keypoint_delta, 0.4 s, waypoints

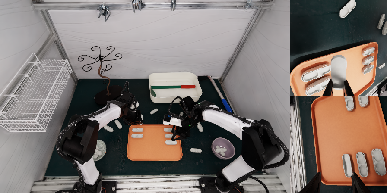R 158 756 372, -52 84 -16, 17 28 94, 51. L -25 777 467, 50 85 16, 86 -49 -11, 18. Camera 865, 1 76 65, 100 -1 0

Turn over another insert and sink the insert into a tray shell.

R519483499434424499429449500 L499477447555431506581438524
